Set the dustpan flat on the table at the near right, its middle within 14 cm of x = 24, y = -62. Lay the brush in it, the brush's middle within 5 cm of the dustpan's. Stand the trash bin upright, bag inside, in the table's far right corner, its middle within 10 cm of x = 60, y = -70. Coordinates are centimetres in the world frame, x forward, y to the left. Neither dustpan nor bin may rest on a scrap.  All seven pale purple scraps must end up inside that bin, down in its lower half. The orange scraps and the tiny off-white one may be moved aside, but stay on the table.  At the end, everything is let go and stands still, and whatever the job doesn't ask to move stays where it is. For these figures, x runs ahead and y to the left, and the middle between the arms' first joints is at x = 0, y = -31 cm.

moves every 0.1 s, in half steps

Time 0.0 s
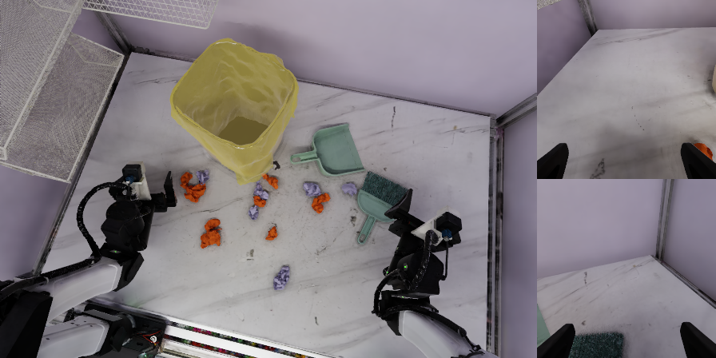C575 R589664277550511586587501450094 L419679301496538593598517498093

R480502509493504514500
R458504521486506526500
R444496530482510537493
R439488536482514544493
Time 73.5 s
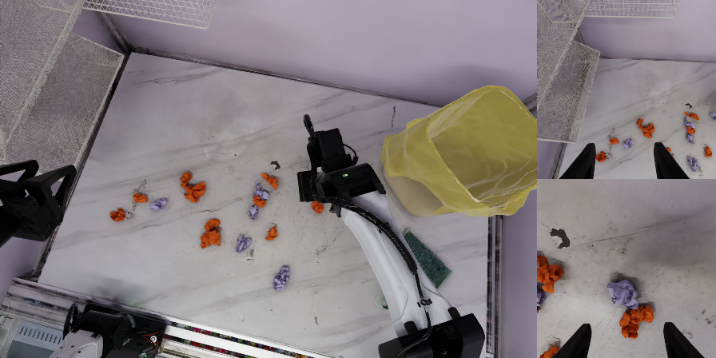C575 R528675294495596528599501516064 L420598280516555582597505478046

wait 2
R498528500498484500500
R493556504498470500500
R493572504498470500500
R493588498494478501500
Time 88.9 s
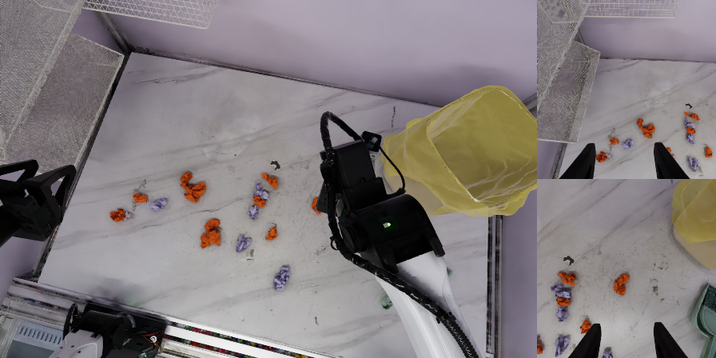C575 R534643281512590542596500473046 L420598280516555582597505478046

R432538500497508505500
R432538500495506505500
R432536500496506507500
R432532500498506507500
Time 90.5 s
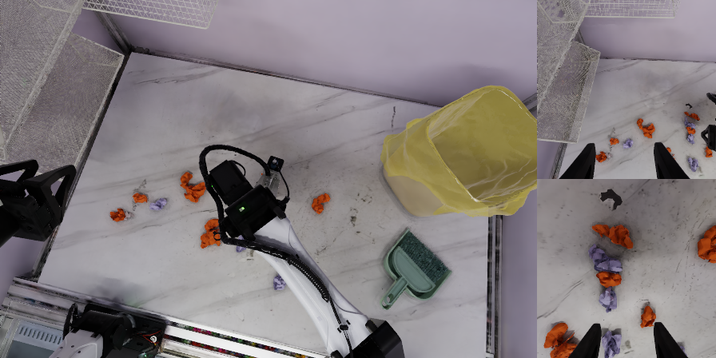C575 R496672278510596525595499469047 L420598280516555582597505478046

R474498494496502507505
R473498498498500507500
R474498496497500505500
R474498496497500505500
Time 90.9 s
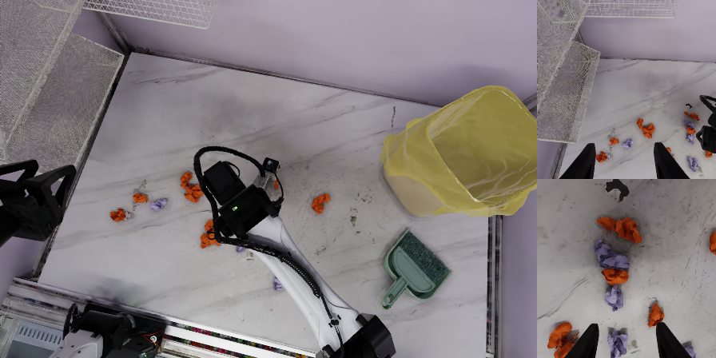C575 R492674278509597524595499468050 L420598280516555582597505478046

R474498496497500505500
R478496495497500505500
R480496495497500505500
R485494498497500505500
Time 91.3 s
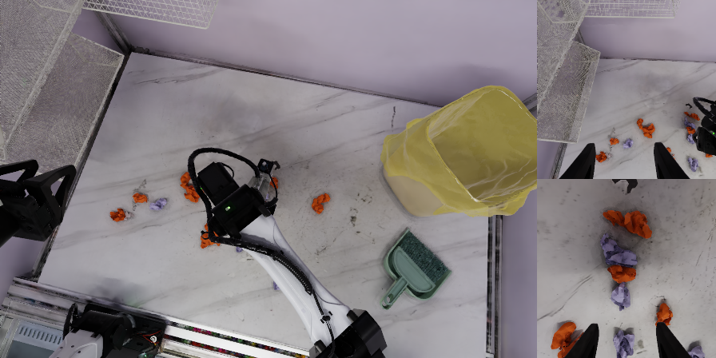C575 R490676278509597522595499468050 L420598280516555582597505478046

R489490497
R491488498
R493486498
R491486498
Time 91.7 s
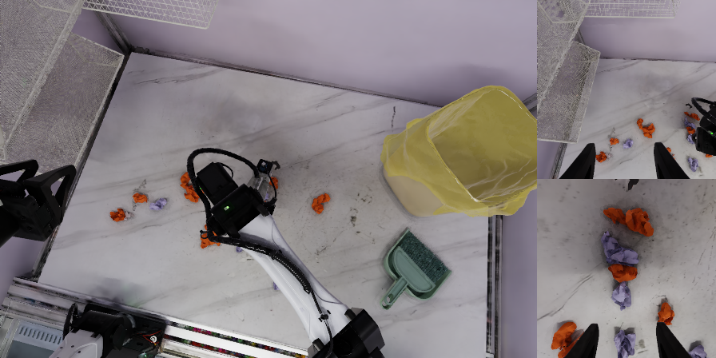C575 R490676277509597522595499468050 L420598280516555582597505478046

R492486500
R494488500
R498494499
hold
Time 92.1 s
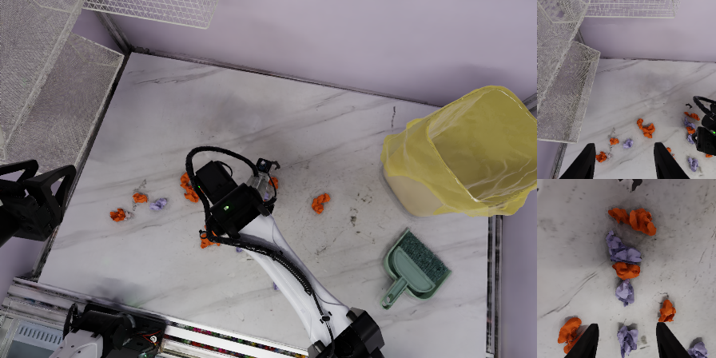C575 R489674277507597522595500468050 L420598280516555582597505478046

hold
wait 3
R496520501
R494544501
R496562499
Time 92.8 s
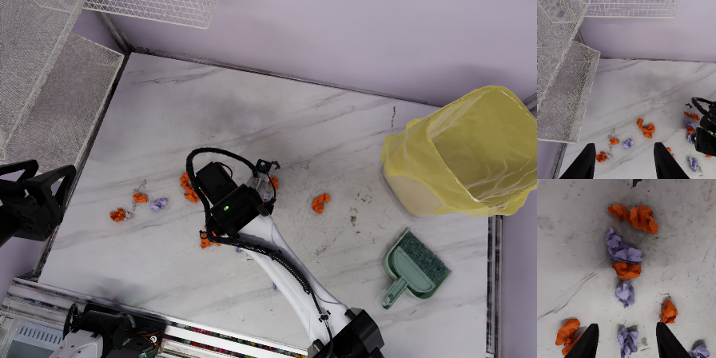C575 R489677277507598521595500468050 L420598280516555582597505478046

R498570500
R495560505
R496556509
R498556509
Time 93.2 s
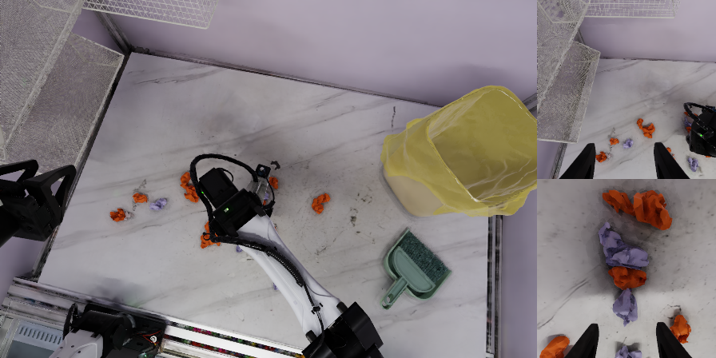C575 R488685277507597521595500468050 L420598280516555582597505478046

R501558506
R503544503
R503530503
R504518501
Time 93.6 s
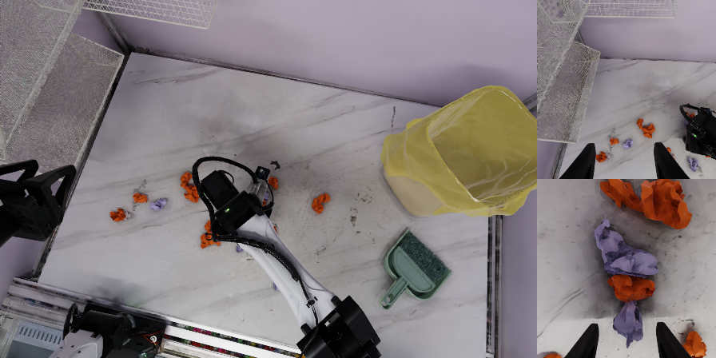C575 R488689278507597522595500468050 L420598280516555582597505478046

R504514501
R506514499500500500495
R508514498500500498495
R508512498500500498491
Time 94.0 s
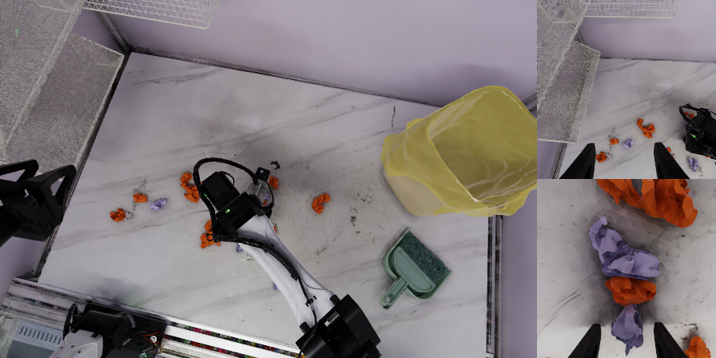C575 R488691277507597521595500468045 L420598280516555582597505478046

R504502501500500500491
R503500503500500500491
R502500501500500500491
R502500500500500500491
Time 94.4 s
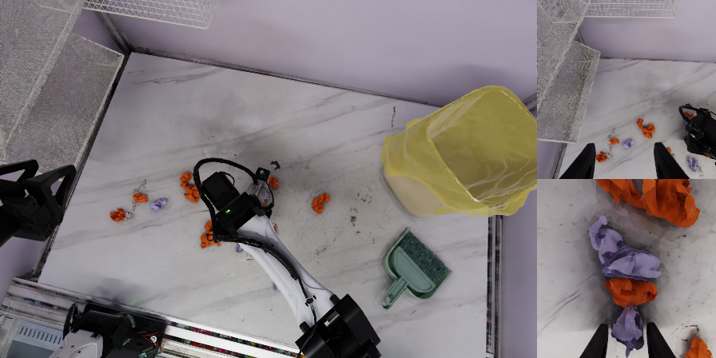C575 R488691278507597522595500468031 L420598280516555582597505478046

R502500500500500500491
R502498500500500500491
R500496500500500500491
R500496500500500500491
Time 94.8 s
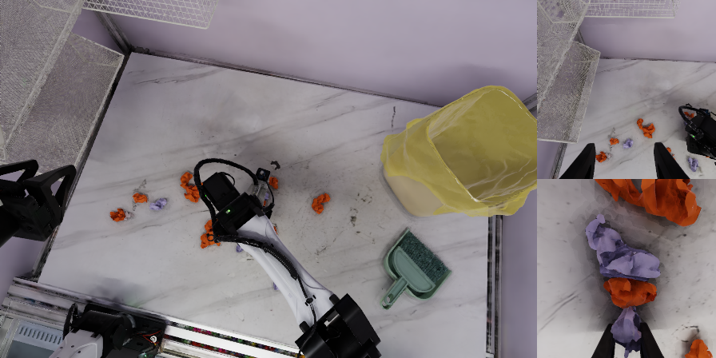C575 R488692277507597521595500468018 L420598280516555582597505478046

R500496500500500500491
R500496500500500500492
R500496500500500500494
R500496500500500500495
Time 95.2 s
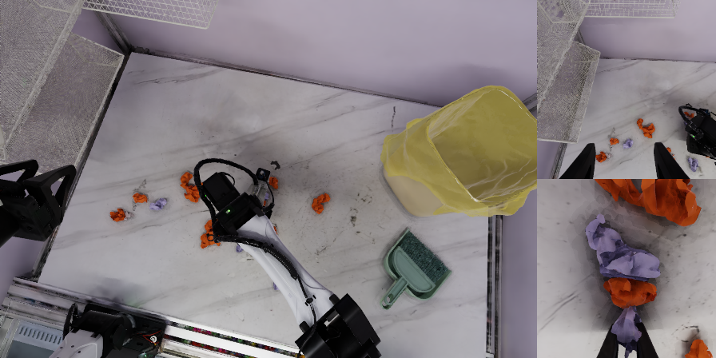C575 R488692277507597521595500468014 L420598280516555582597505478046

R498496500500500500495
R498464499500500502506
R495432497
R495402495
R494382493
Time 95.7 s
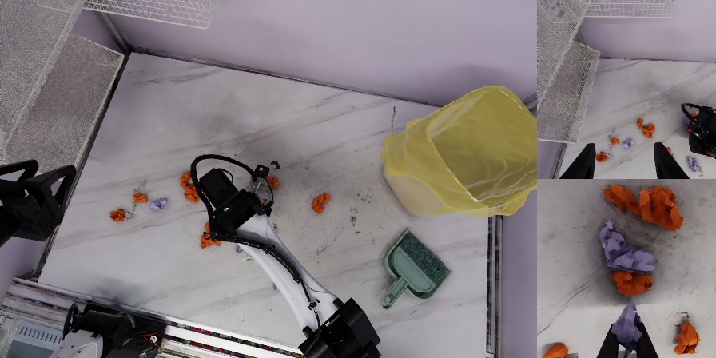C575 R488685278507597521595500468014 L420598280516555582597505478046

R500408490
R503438487
R504466484
R501474489
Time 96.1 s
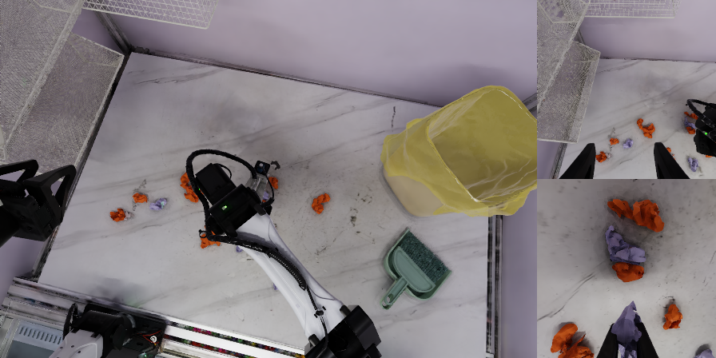C575 R488679277507598520595499468014 L420598280516555582597505478046

R497472495
R495472497
R494472500
R494474500505500503500
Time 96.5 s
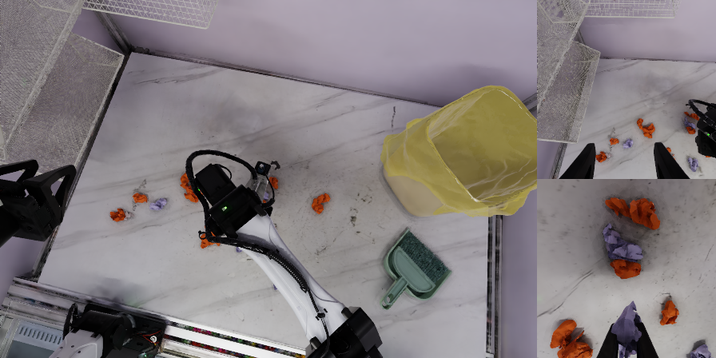C575 R488677276507598520595499468014 L420598280516555582597505478046

R494482501
R497492503
hold
R500504502
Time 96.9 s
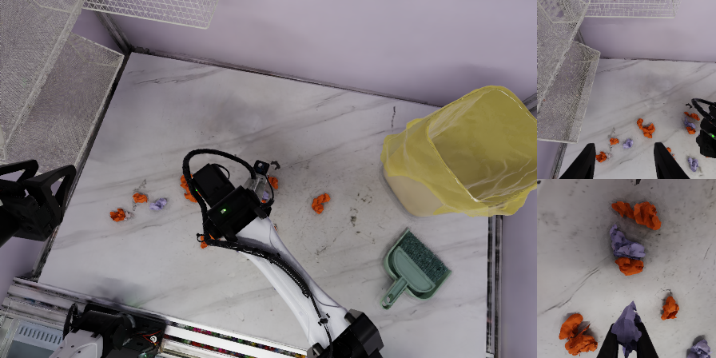C575 R487674276506597522595501468014 L420598280516555582597505478046

R502504501
R500504502
R502504501
R502504501
R502506501
R502506501
R502506501
R502506501
R541478506505500497500
R579452511511500495500
R611424514517498494500
R627400528524498496500
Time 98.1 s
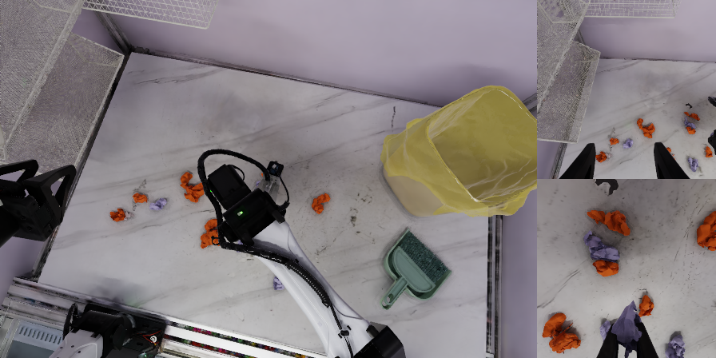C575 R498669275509597524595499468014 L420598280516555582597505478046

R628396536528496495500
R623408529523494492500
R619422524520492491500
R619428522518492489500
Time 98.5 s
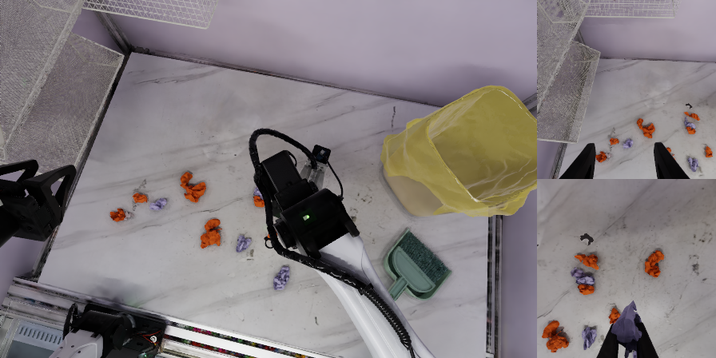C575 R518652279510593535594502467014 L420598280516555582597505478046

R621426522518490489500
R621420524520490489500
R621420522520490489500
R618422520520490489500
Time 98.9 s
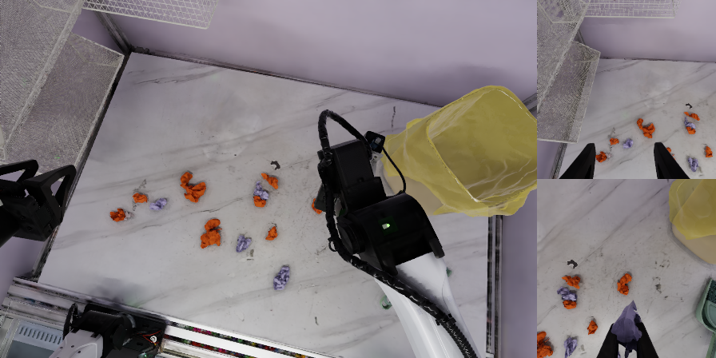C575 R537639282513589544594502467014 L420598280516555582597505478046

R617422523518490489500
R615422523518490489500
R605420525520488491500
R594420522521488493500
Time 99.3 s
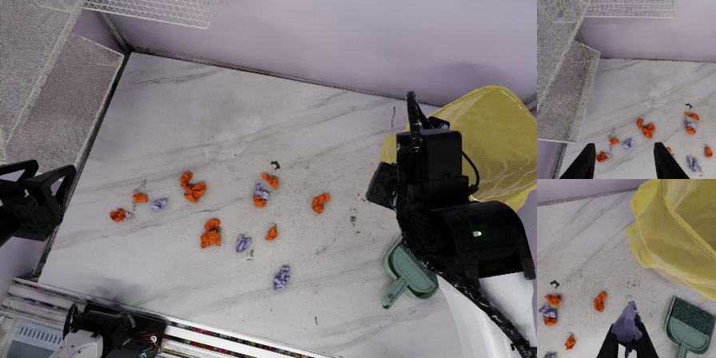C575 R557629284518585550594500467014 L420598280516555582597505478046

R581428519519486495500
R573436521520486497500
R573448521514488499500
R574454523512488497500
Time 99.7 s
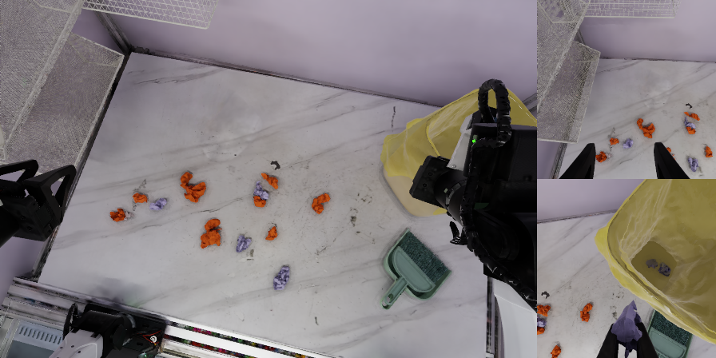C575 R571620285519581555595500468014 L420598280516555582597505478046

R575458527510488498500
R577482528503488497500
R578506530496488499500
R580518532494488500500
